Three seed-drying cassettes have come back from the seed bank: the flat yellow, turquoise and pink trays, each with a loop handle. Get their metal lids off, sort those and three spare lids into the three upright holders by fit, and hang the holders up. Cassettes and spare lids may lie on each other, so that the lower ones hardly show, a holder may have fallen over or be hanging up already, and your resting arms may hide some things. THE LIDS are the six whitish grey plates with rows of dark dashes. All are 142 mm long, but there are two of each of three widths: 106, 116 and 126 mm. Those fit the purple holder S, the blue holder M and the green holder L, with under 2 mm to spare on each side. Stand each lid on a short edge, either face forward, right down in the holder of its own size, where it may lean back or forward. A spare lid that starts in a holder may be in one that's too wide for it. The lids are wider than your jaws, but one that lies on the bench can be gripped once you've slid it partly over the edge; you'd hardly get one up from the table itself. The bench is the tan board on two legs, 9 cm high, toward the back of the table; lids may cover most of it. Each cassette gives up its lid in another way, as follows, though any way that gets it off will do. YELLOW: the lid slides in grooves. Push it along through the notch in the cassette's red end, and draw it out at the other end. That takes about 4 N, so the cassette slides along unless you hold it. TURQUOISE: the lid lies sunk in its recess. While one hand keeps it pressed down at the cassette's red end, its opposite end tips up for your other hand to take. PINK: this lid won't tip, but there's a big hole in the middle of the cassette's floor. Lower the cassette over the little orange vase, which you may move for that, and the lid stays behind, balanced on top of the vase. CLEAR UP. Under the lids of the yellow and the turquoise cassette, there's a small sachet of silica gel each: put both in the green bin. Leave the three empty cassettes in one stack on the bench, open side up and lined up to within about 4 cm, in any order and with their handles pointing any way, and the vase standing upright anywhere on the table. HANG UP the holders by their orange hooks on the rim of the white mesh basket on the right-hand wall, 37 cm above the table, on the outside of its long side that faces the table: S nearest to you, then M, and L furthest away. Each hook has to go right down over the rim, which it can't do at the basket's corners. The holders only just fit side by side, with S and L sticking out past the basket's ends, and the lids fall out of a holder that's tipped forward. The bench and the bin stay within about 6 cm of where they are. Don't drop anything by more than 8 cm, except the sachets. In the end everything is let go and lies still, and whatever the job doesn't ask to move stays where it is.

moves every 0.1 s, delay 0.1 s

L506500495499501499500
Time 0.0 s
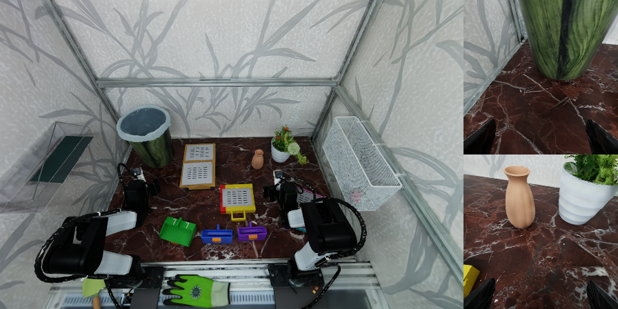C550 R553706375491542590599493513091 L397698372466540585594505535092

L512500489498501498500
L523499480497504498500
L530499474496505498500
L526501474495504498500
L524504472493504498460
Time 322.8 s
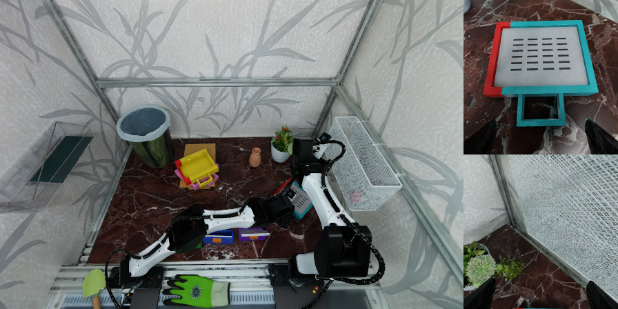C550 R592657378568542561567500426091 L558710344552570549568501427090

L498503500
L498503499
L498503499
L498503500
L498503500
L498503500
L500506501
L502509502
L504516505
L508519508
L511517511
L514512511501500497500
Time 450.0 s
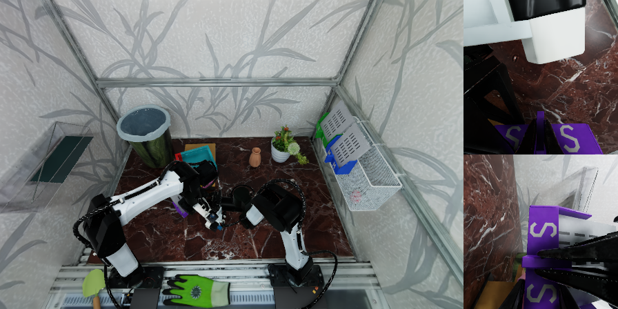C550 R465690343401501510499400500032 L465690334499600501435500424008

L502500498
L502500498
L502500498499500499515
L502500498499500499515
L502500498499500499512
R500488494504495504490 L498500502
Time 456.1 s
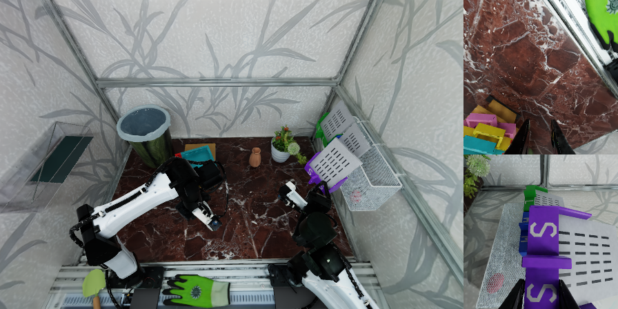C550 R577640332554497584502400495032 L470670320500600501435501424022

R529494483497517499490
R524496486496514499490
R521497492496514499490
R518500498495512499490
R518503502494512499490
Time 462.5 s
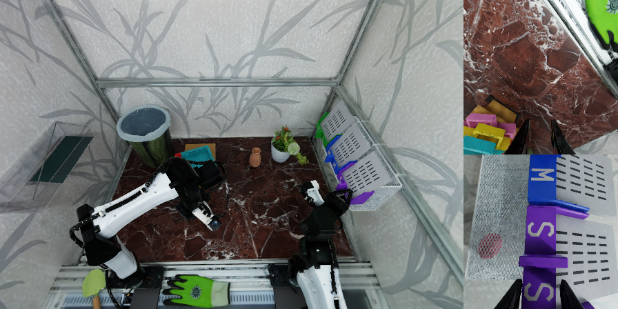C550 R599647328581495558494400499045 L470670320500600501435501424022

R500507501497501500500
R501508501496501500500
R501508501496501500500
R501508496496504500500
R501509491495507500500
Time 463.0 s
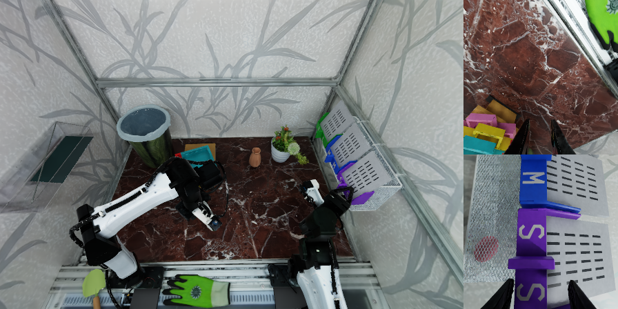C550 R598646328581493558494400497054 L470670320500600501435501424022

R496509487495507500500
R493507483496507500500
R490506482496506500500
R489506482496505500500
R487504491501500503500
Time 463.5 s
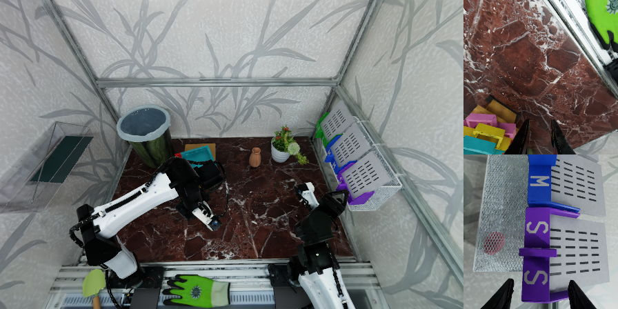C550 R593648326581495559494400500054 L470670320500600501435501424022

R486502500506495506500
R487499506508493508500
R487498511508491509500
R487496514507490509500
R487493516506489508500
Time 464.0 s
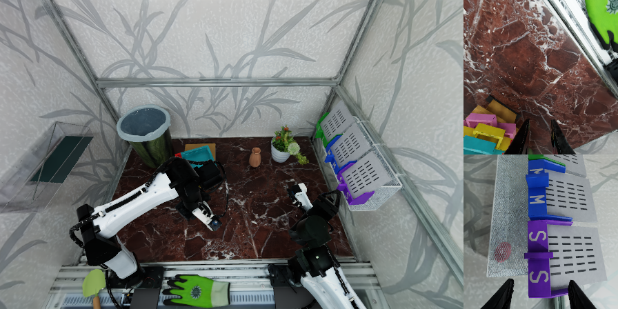C550 R587648327575496565501400493054 L470670320500600501435501424022

R488493514505490506500
R491494514503491506500
R493495513502492505500
R495494512502492505500
R497494511502493504500
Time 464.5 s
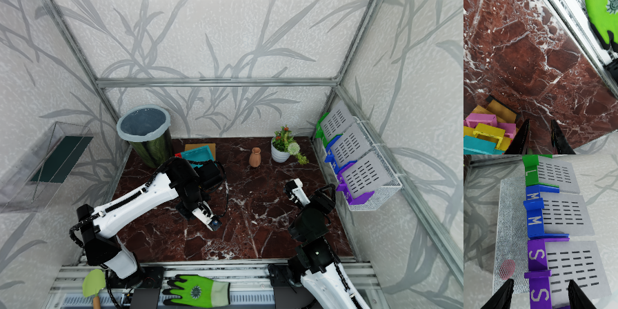C550 R583647333568497573509401488054 L470670320500600501435501424022

R500495509501495504500
R502494508500497504500
R503494507500498504500
R502495504501499503500
R501496502
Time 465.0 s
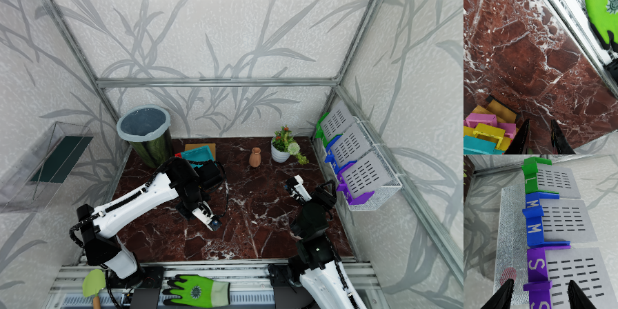C550 R584646336566499575512402488054 L470670320500600501435501424022

R501496501
R501496500
R502496499
R502496499
R502496499
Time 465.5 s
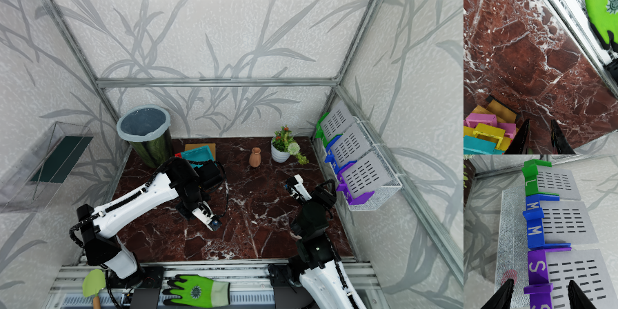C550 R584646336565499576514402487054 L470670320500600501435501424022

R501496499
hold
hold
hold
hold
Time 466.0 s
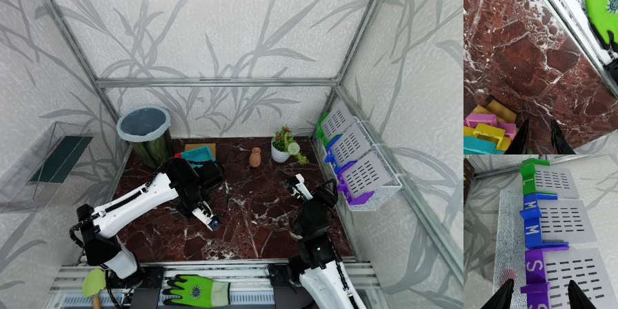C550 R584645336565499576515402487054 L470670320500600501435501424022

hold
hold
hold
hold
hold
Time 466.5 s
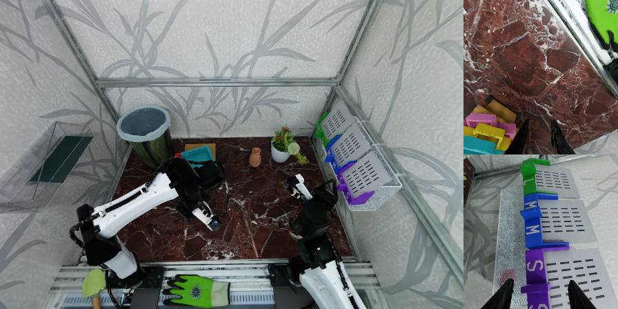C550 R584645336565500576514402487054 L470670320500600501435501424022

hold
hold
hold
hold
hold
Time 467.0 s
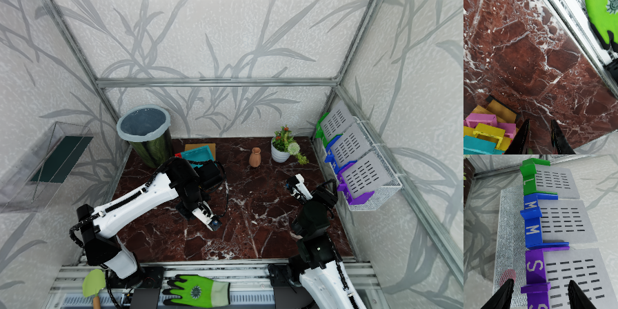C550 R584645336565500576514402487054 L470670320500600501435501424022

hold
hold
hold
hold
hold
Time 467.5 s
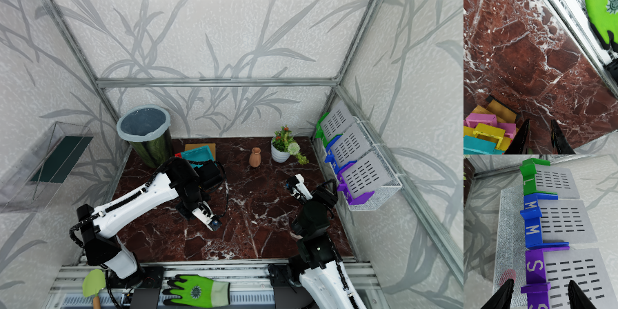C550 R584645336565500576514402487054 L470670320500600501435501424022

done
